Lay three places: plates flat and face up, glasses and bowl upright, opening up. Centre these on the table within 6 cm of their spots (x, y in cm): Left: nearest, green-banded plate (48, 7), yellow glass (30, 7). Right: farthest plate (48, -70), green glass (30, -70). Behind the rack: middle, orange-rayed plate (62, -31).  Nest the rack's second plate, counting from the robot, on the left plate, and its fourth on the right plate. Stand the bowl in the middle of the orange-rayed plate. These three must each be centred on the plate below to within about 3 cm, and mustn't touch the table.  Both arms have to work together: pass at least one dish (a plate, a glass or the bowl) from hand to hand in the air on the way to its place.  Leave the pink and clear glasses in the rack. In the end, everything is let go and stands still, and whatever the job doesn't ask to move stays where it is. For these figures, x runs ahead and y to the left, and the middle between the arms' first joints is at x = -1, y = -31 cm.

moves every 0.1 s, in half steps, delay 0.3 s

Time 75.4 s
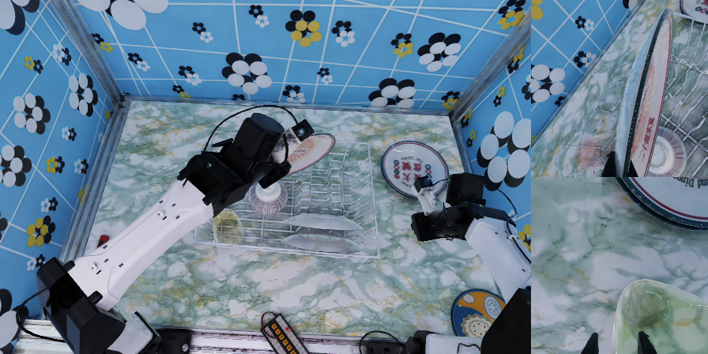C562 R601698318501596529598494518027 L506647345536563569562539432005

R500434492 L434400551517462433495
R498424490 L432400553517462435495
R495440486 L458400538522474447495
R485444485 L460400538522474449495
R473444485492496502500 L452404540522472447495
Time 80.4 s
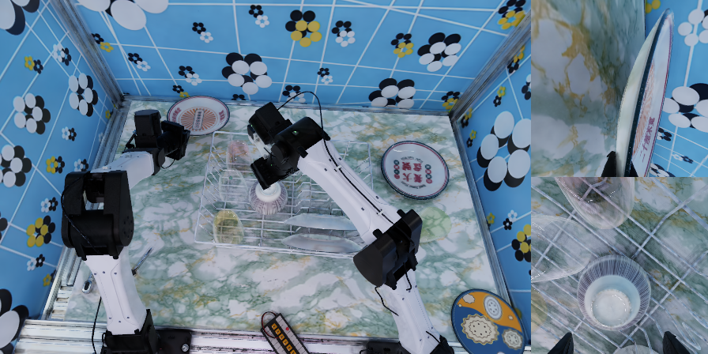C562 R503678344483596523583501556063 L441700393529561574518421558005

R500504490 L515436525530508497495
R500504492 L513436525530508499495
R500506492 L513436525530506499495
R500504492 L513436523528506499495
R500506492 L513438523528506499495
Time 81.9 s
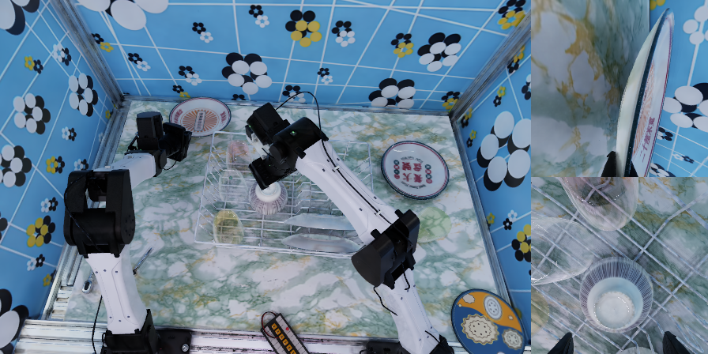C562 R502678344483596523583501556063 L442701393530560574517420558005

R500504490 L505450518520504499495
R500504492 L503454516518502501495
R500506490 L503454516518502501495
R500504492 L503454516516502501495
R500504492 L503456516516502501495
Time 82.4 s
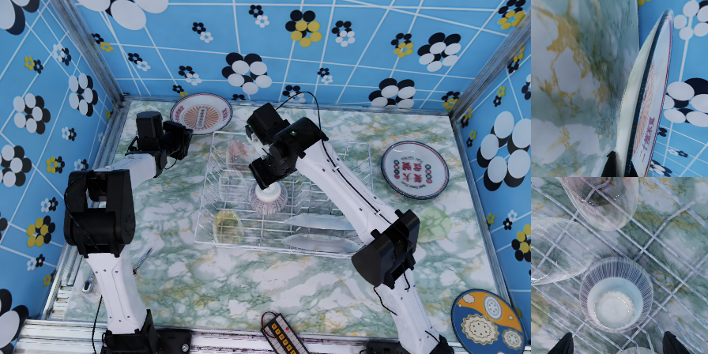C562 R502678344483596523583501556063 L443700394532557576517418554005

R500504490 L503454516516502501495
R500504492 L503454516516502501495
R500504492 L503454516516502501495
R498508490 L503462516520502501495
R498510490 L503468518524502501495
R496518490 L505484518530502499495
R495528488 L507504518532502499495
R493534488 L507522520530502497495
R492528492 L507538518528502497495
R490514496 L503542512518500497495
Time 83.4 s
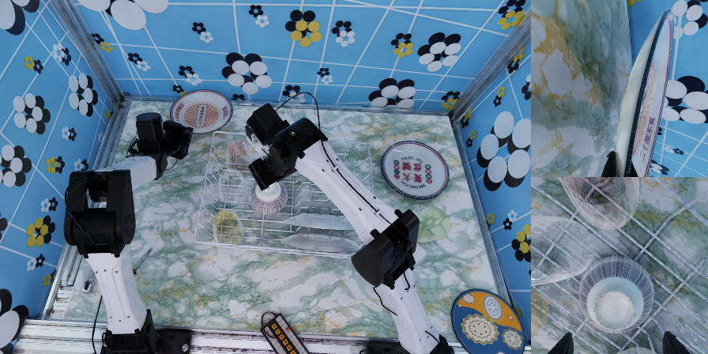C562 R502679344483596522583501556063 L444699395533552579517414549005

R490508500506500504500 L500534508514500497495
R492502500506500504500 L498522508508500498495
R492492500508500506500 L498514508508498498495
R492482500508500506500 L498506506506498498495
R494482498508500506500 L498506506
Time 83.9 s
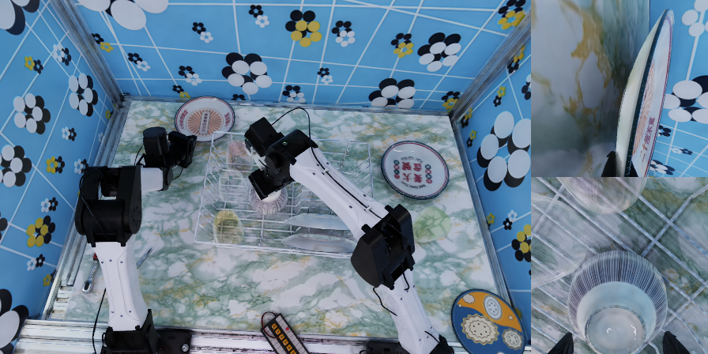C562 R503690343486597518583501556063 L445710395534547581517412544005

R492478500508500506500 L496510504504498500495
R494476498508500504500 L496508504
R494478498506500504500 L496506504504498500519
R496482496506500504500 L496504502502498500519
R498484496 L496506502502498500515
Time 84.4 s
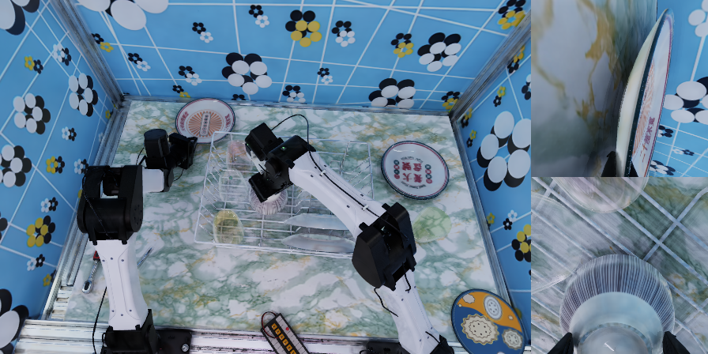C562 R502694343486597519583501556063 L445711395534547581516412544005

R500488496 L496514496
R500494496 L496514496494498500500
R500496496 L496512494494498500500
R500498496 L496512494492498500500
R500498496 L494512494492498500500
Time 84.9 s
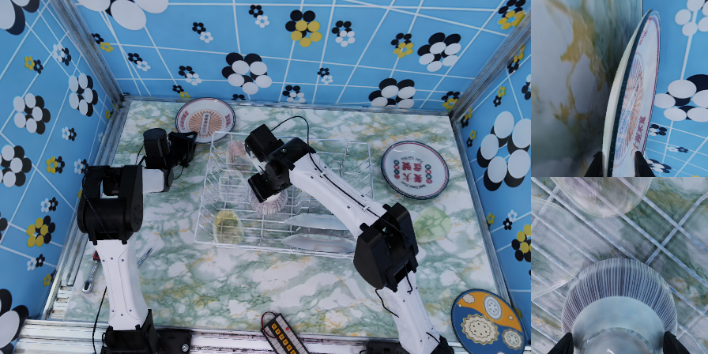C562 R502695343484597521583501556063 L445709396535543583516410540024

R500498496 L494512494492496500500
R500498494 L494512494492496500500
R500498494 L494512494492496500500
R500498494 L494512494492496500500
R500498494 L494512494492496500500
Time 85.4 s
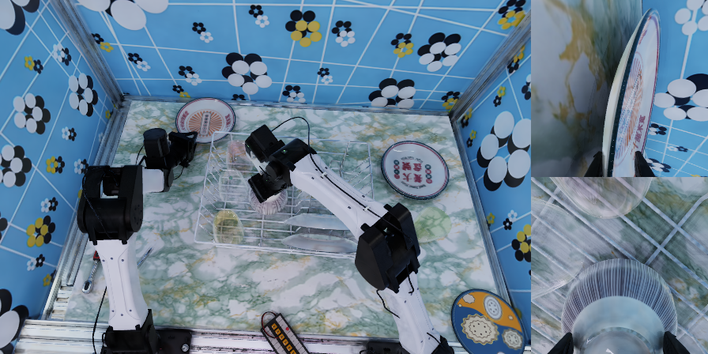C562 R502695343484596522583501556063 L445709396535543583516410540024

R500498494 L494512494492496500500
R500498494 L494510496494498500500
R500498496 L494508496
R500498496 L496504498
R500498496 L494504498
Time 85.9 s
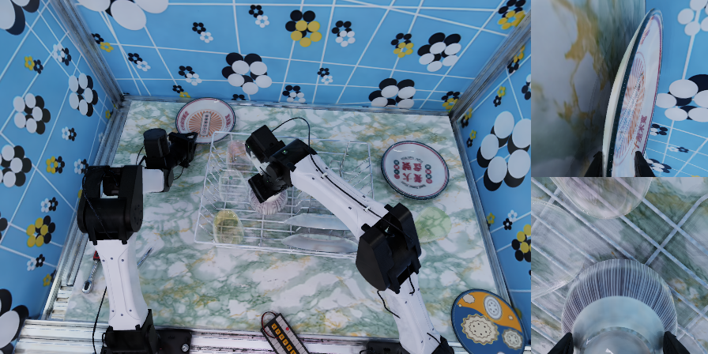C562 R502695343484596522583501556063 L445710396535544582516410542024

R500498496 L494504498
R500498496 L496504498
R500498496 L494504498
R500498496 L494504498
R500498496 L496504498
R500498496 L494504498
R500498496 L496504498
R502498496 L494504498
R502498496 L494504498
R502498496 L496504498
R502498496 L496504498
R502498496 L494504498
R502498496 L494504498
R502498496 L494504498
R500498496498498500460 L496504498
R502498496498498500460 L496504498
R502508496498498498460 L496504498
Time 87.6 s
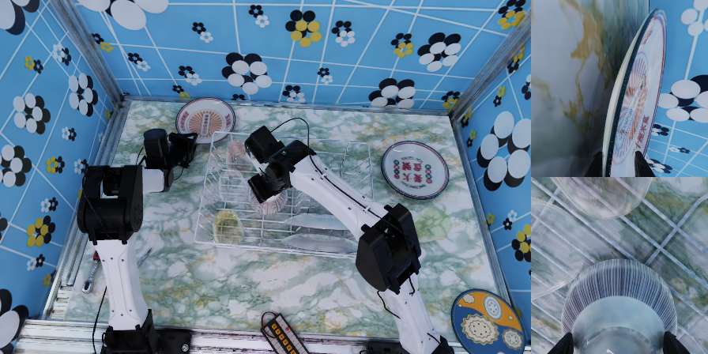C562 R502695343484596523583501556063 L445710396535545582515411542024

R502514500498498498460 L494504498
R500512504500500498460 L496504498
R500512504500498498460 L498504498
R500512504 L500502498
R500512504 L498502498
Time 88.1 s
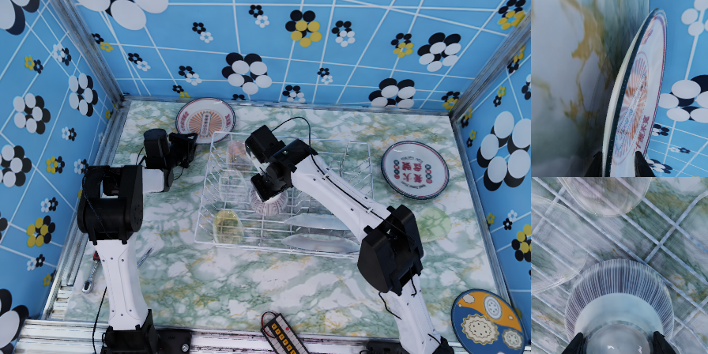C562 R502693342484596523583501556048 L445710396535545582515411542024

R498508504
R500504504
R498488504
R498474504
R498446504
R494422510
R495408512506500506490
R496408508508500508490 L498502494
R502436502504500506490 L498502494
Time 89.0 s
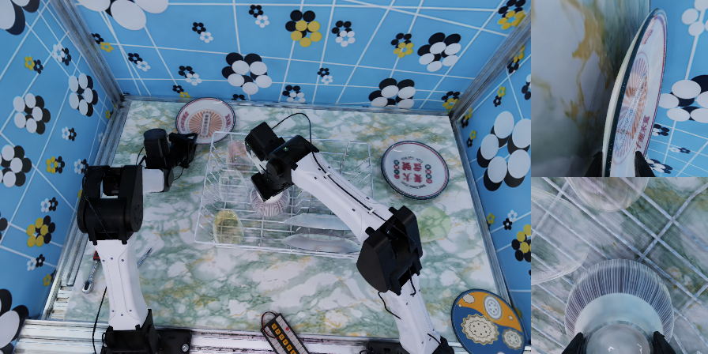C562 R502688341485597521583501556048 L445710396535545582515411542024

R504440500505502512490 L495498486
R504430500505504522490 L493496478
R506422496506506538490 L487492467
R508408492506510550490 L480490461
R504402494511514562490 L478482457
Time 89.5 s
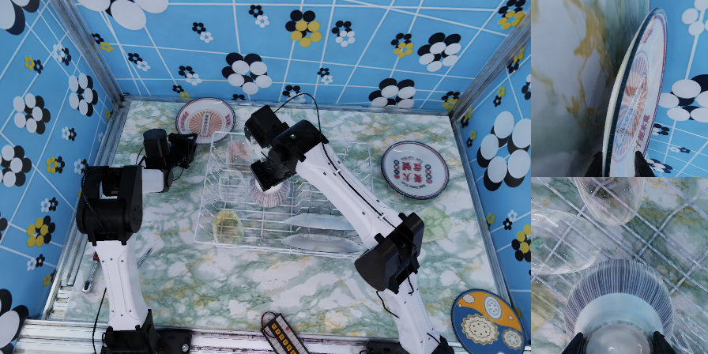C562 R502676341482596523583502556048 L445710395535546582515411543024

R492402506513518569490 L480474457
R482414507513516573490 L486458459
R476422507513516575490 L488446458
R472422509515514573490 L496440454502506500500
R470414511517514573490 L502446446498506498500
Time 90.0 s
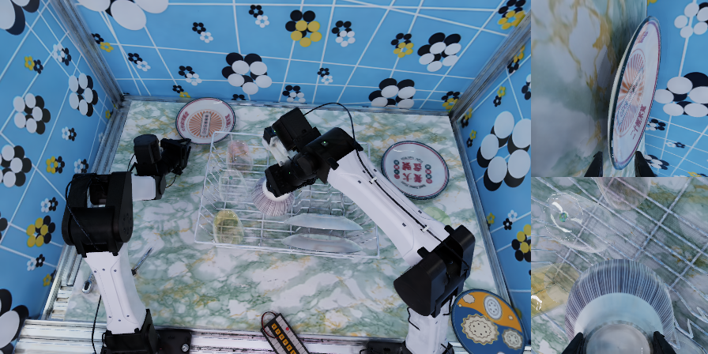C562 R507670334467592519584520550048 L441706387533546582514412544024

R467412521521508563490 L506474454494506498500
R469408521521508563490 L516486447494508496500
R473410519521508563490 L521492441494510492500
R479416515519508557490 L521498441492510492500
R481410513521508559490 L529486441496512490518
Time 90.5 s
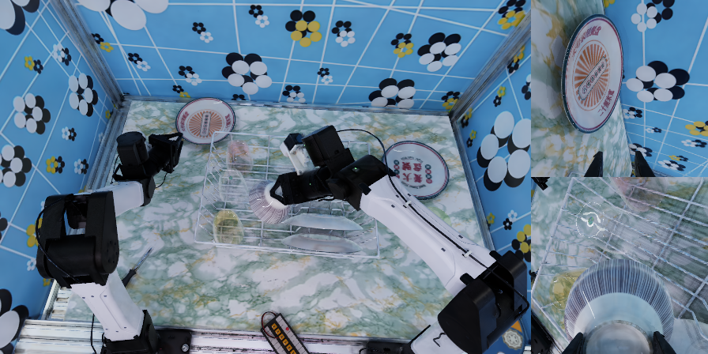C562 R508667328441578522579548539048 L440687380534540585514408537024

R481402515523508561490 L537480438497512488518
R483404515523506557490 L537490440495512488510
R485400513523508559490 L541490438497512486500
R486396511523508563490 L549488436497514486500
R488400509523506559490 L545494440497512486500
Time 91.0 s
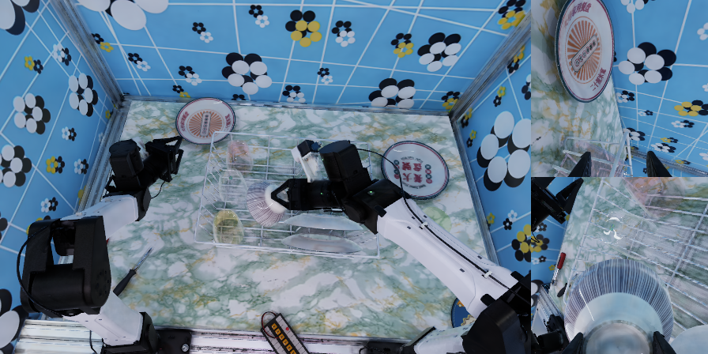C562 R509665324427563527569566531048 L443680369539537584513407535041

R490394508525506559490 L547484442501512486500
R492388506527506563490 L549482442501512486500
R494392506527506557490 L546488446501512488500
R498390500527506559490 L548484444503512488500
R502384500527508563490 L549486442503512488500
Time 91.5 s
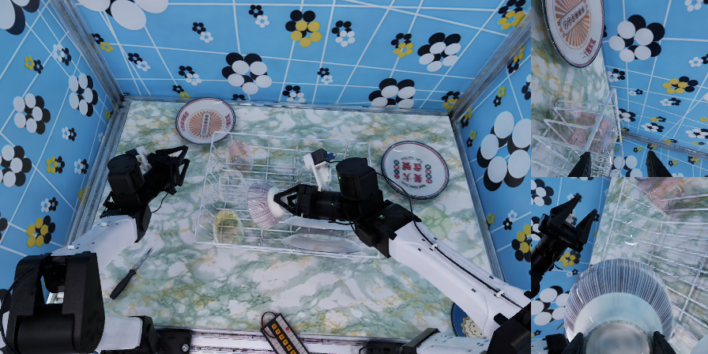C562 R509663321417546532554581524048 L451674357546532583509406532041

R504388498527506559490 L546492446501512488500
R508384494529506559490 L548488446501510488500
R512380491531508561490 L548486444503510486500
R514384489531508557490 L544492448501510488500
R516384489531508557490 L542492450501508488500
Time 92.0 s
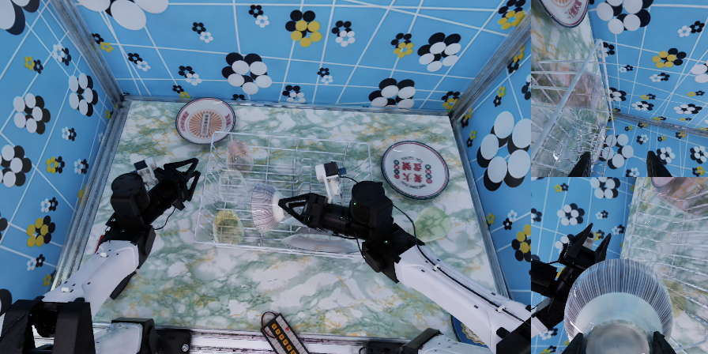C562 R511661317411527538535592518048 L460667345554525580505404527041

R520382491530510555490 L544490450501508488500
R520388493530510549490 L540496452500506490500
R518392495532510543490 L542494450501506488500
R514396497532508539490 L542496450501506488500
R512402497532508535490 L538502456500506490500
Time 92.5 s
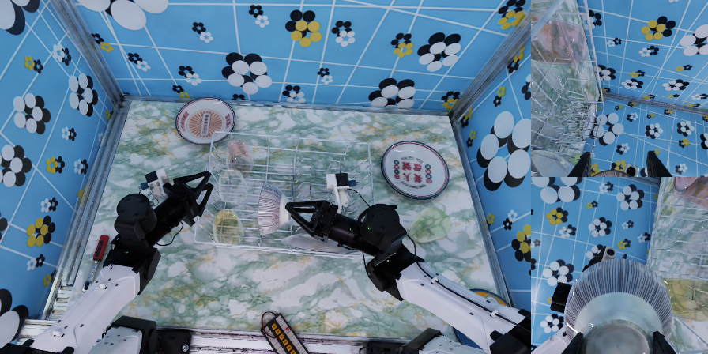C562 R513658313410508542516598515048 L470662332562517576500402522041

R510410500529506529490 L538498456499506488500
R508416502529506523490 L538496460501504488500
R508422504529506521490 L538500460500504490500
R508424504527506519490 L523504479498500492500
R508426504527506519490 L518504489498498494500
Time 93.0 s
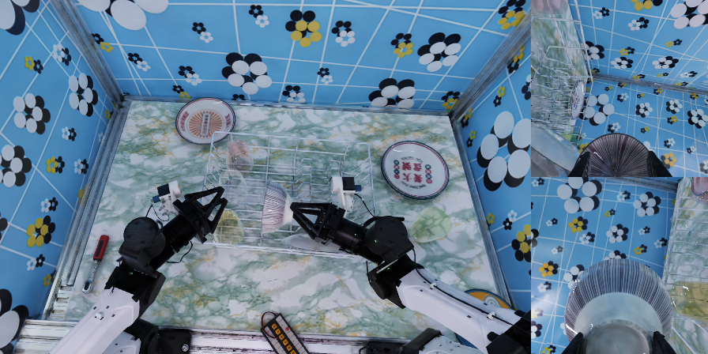C562 R514654312410498545505599516048 L479657321569509572494402517041

R508428504527504517490 L518510491
R508428504527504517490 L523512487498500496500
R508428504529504517490 L520510489
R508428504529504517490 L514512495
R508428502529504517490 L510510498498498498500
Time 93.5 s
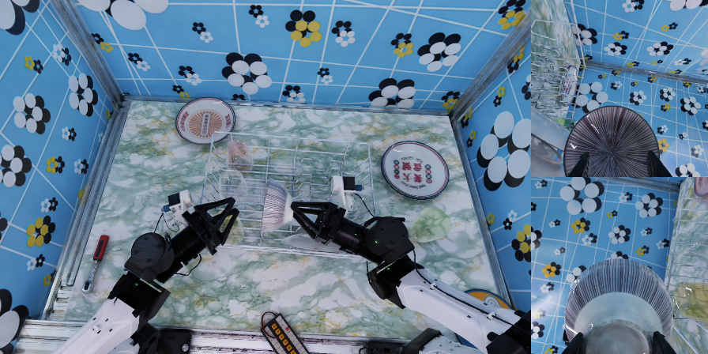C562 R514653312411497545504599516048 L485655314572504569491402516041

R508428504527504517490 L510510498
R508430504527504517490 L512512497
R508430504527504517490 L516512495498500498500
R508430504527504517490 L514512499
R508430504529504517490 L508514504
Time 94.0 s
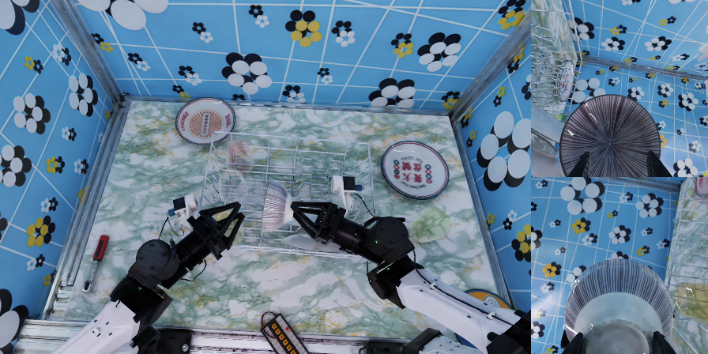C562 R514653312411496545504599517048 L488654311573502568489402515041

R508430504529504517490 L504516506
R508432502527504515490 L504518506
R506438504525504513490 L504520506
R506440504523504513490 L504520506
R508440504523504513490 L504520506
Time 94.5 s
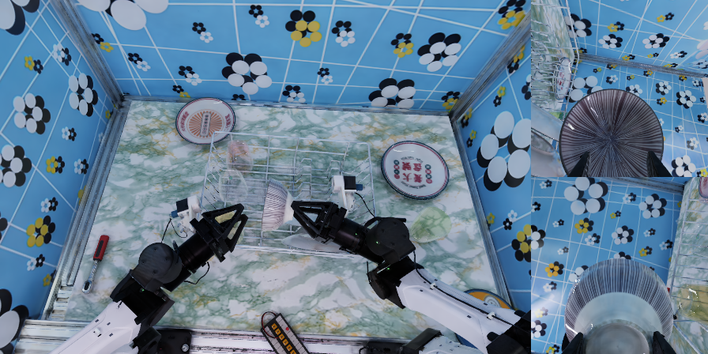C562 R514652312411494545503598518048 L489653310573500568488402514041

R506440504523504513490 L504520506
R506440504523504513490 L504520504
R506440504523504513490 L504520506
R508440504523504513490 L504520506
R506440504523504513490 L504520506
R506442504523504513490 L504520506
R506442504523504513490 L504520504
R506444504523504513490 L504516504
R506446504521504513490 L502510502
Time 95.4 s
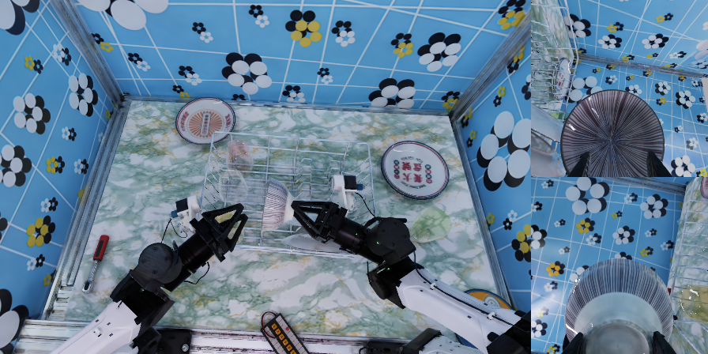C562 R515651312411494545503598519048 L489653310573500568488402513041

R506448504521504511490 L502504502
R506448504521504511490
R506450504519504511490 L502504500
R506450504519504511490 L502504500
R506450504519504511490 L502506500
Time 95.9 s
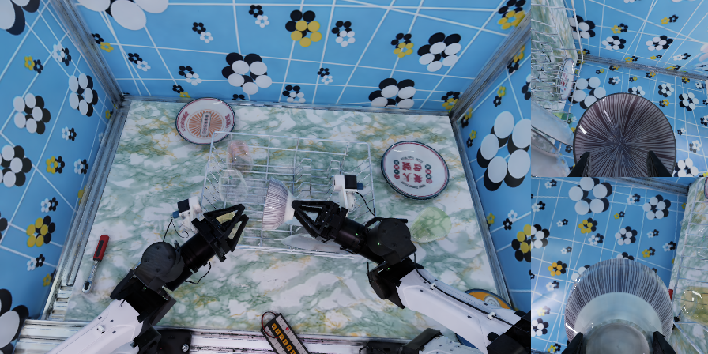C562 R515651312411493545502598520048 L490655311573502568488402515041

R506450504519504511490 L502506500
R506450504519504511490 L502506500
R506452504519504511490 L502506500
R504458504516504509490 L502504500
R502468502512502507490 L502504500
R502474502508502504490
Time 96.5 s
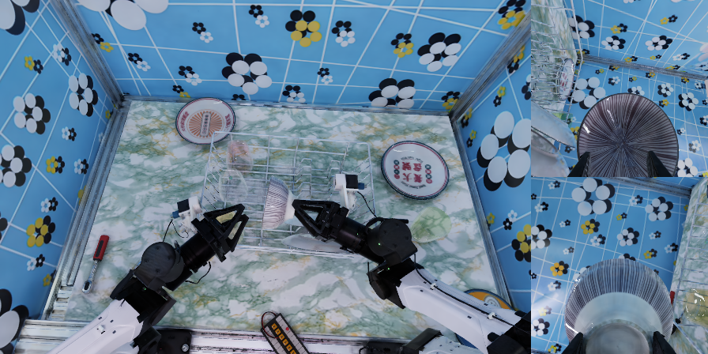C562 R515649312411490545501598522048 L490655311573502568488402515041

R502478502508502504490
R500480504506502504490
R500484504506500502490
R500486504
R500486504
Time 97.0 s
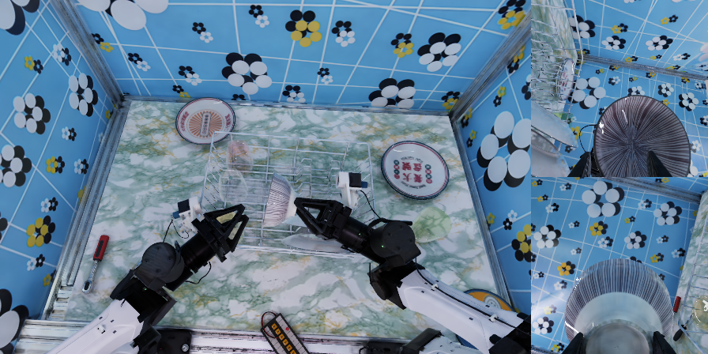C562 R515646312412487546499597526048 L490655311573502568488402515041

R498486502
R496486502 L502502506
R496486502 L507502512
R498488500 L513502525500498498500
R498492500 L518498535
R498494500 L530488537504498496500
R498494500 L540472534508498492500
R498494500 L547454524514498489500
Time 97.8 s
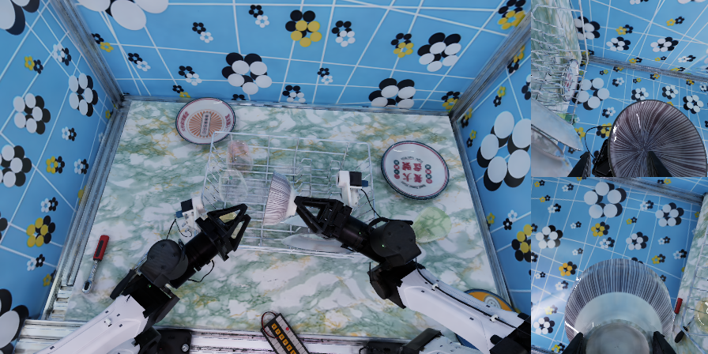C562 R515645312412486546498596527048 L491659313573506568490402518041

R498494500 L545454514514498489500
R498494500 L536460508512496489500
R498494500 L523462511510496492500
R496494500 L519466511508496494500
R498496500 L517468511508496494500
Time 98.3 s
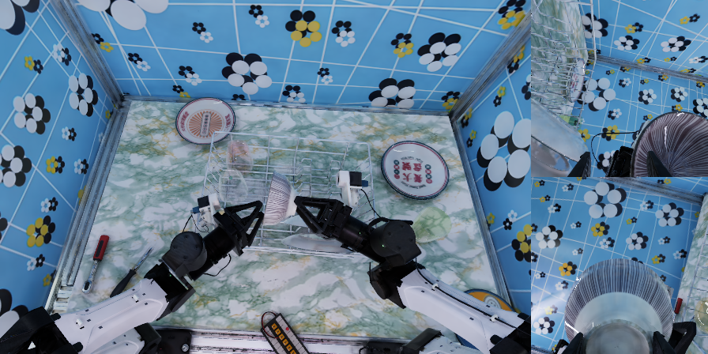C562 R515645312412486546498596527048 L499663316573507567491402520041

L520472507508496494500
R498504500 L522478507506498496500
R498504500 L516476509506498496500
R498504500 L518476507506500496500
R498504500 L520478503506500496500
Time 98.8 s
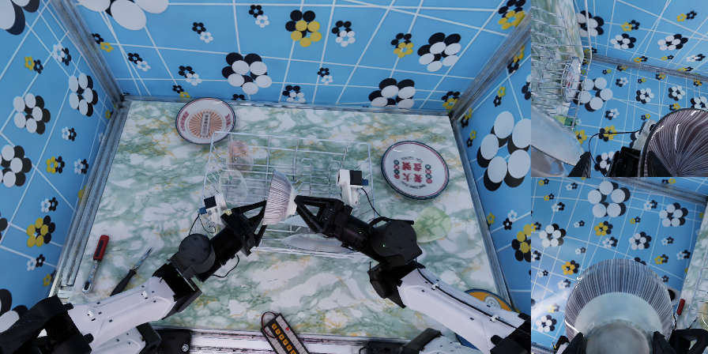C562 R515644312412484545497596528048 L503662316573505568490402518041

R498504500 L520478501506502496500
R498504500 L518478501504504496500
R496504500 L518478499504506498500
R496504498 L518478499504506498500
R496504500 L518478499504506498500
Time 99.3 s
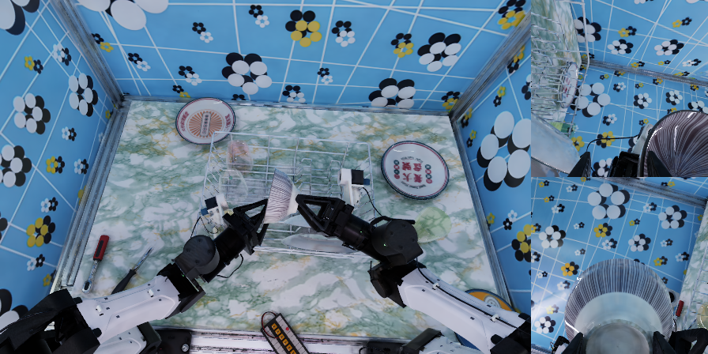C562 R516644312412484546498596529048 L503662317570504571488402517042

R496504500 L518478499504506498500
R496504500 L518478499504506498500
R496504500 L518478499504506498500
R496504498 L518480499504506498500
R496506498 L518480499504506498500
R498506500 L514484497502506500500
R498506500 L512490497502506500500
R496506498 L512490497502506500500
R496506498 L512490497502506500500
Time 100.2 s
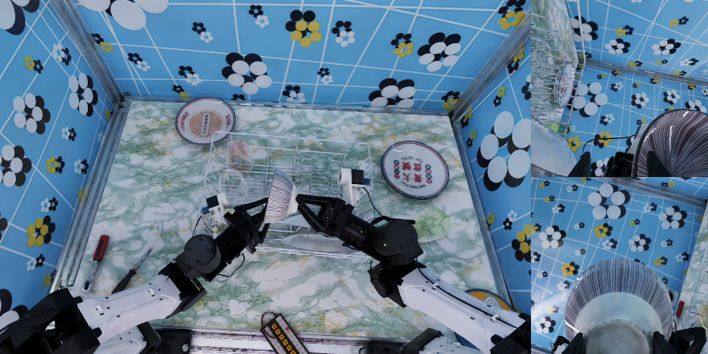C562 R516644312412484546498596529048 L504660317570502571487402516042

R496506498 L512490497502506500500
R498506500 L512490497502506500500
R496506498 L510490498
R496506500 L508496498
R498506500 L504506496
R498506500 L504508496
R498506500 L504506496
R498506500 L502508496
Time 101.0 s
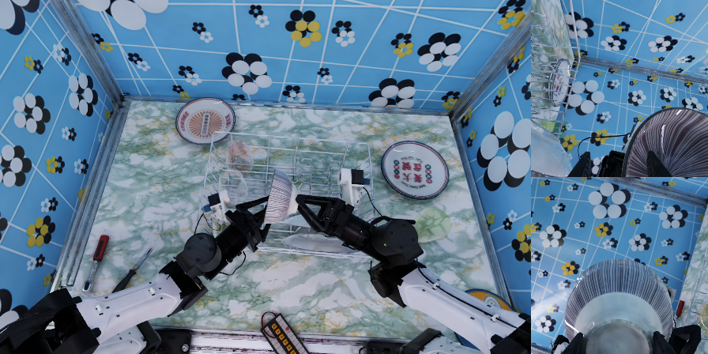C562 R516643312412484545497596529048 L505658317571500571486402515042

R498506500 L502506496
R498506500 L504508496
R498506500 L504508496
R498506500 L502508496498502504460
R498506500 L502508496500502504460
L506518494496504506480
R498504498 L502512496500502506491
R498504498 L502514496500502506491
R498504498 L502514496500502506491
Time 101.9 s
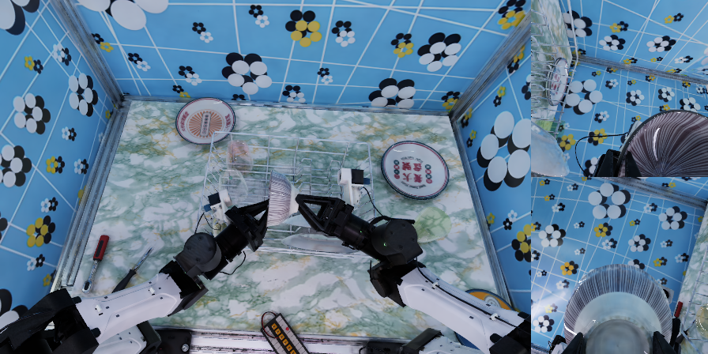C562 R516644312412484545498595530048 L505657317571500570484402515010

R498504498 L502514496500502506491
R498504498 L502514496500502506491
R498504498 L502514496500502506491
R498504498 L502514496500502506491
R498504498496500500523 L502514496500502506491
R498504498496500500523 L502512496500502506491
R498504498496500500520 L502512496500502506491
R502506500 L498504498
R502506500 L498504498
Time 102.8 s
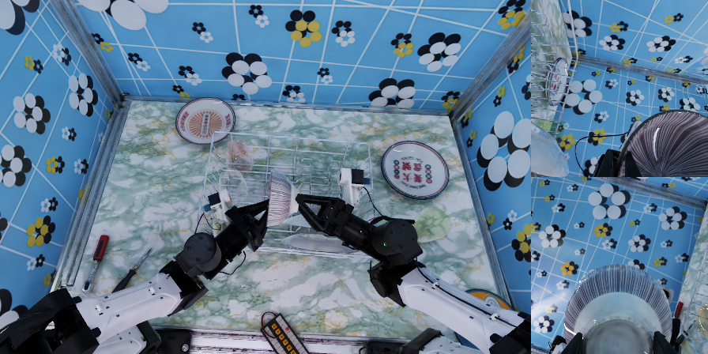C562 R515643312412484545498595530059 L505658317571500570485402515010

R500506500 L498504498
R504506500 L498504498
R508506500 L498504496
R522508497 L498504498
R538510492 L494504498
R560512489498500494500 L482502505500500504491
R574516489498502490500 L466500511
R572520493497502478500 L448498538503492512491
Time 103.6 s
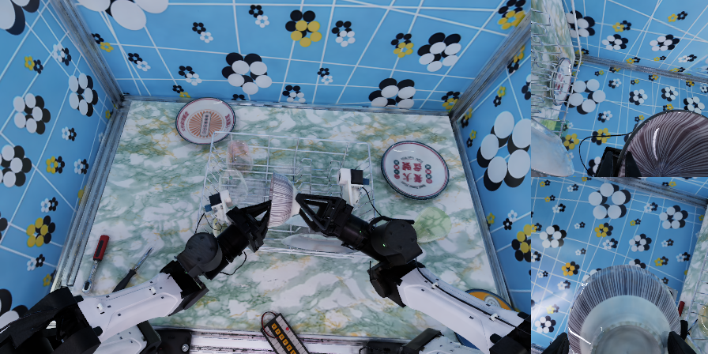C562 R515643312412484545497596529070 L506659317571501570486402515010

R560534493493502466500 L431492559505488516491
R534554495485500467500 L448484546506490510491
R522558497482498463500 L464474552511494514491
R520556499482500459500 L475464563515496517491
R522550497484502457500 L473460575517494519491
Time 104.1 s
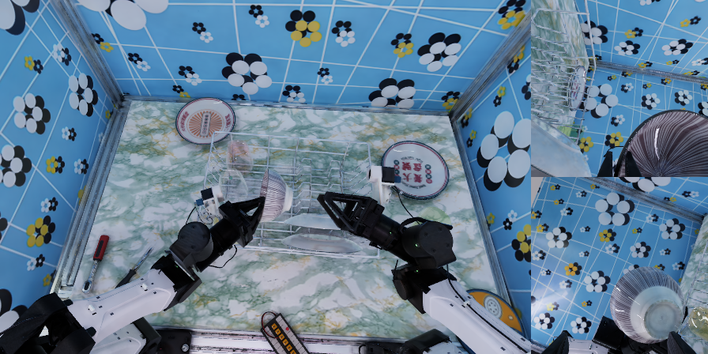C562 R529638311413485548503593536070 L499663322571510570496402518010

R530548491486502457500 L468472590517490523491
R531556487482502455500 L470488585513492527491
R533564485480502455500 L470492587511492530491
R535566482480500455500 L466486592513492529491
R539568480480498455500 L464482592513494529491
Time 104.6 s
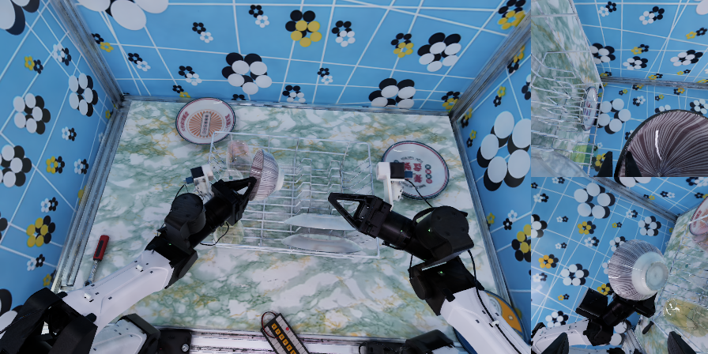C562 R532638311413499549520591537070 L494662333568516572508401515010

R541568478478498455500 L462482594513494529491
R531560477480496465500 L471482565513496521491
R531560475481496467500 L471484565513496521491
R535564478478496465500 L467486570511496524491
R543560482478496461500 L462484588513496525491
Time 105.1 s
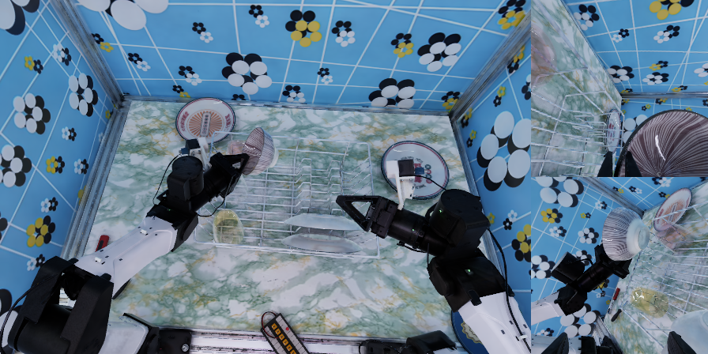C562 R538640311417521551542584534070 L489664350562528574528405513010

R533554485481498469500 L463478572513494517491
R537560480479496469500 L461482568513496519491
R541564476479496467500 L461486570511498522491
R549560480478496463500 L456484586513498525491
R537552478479496471500 L459482568513496519491
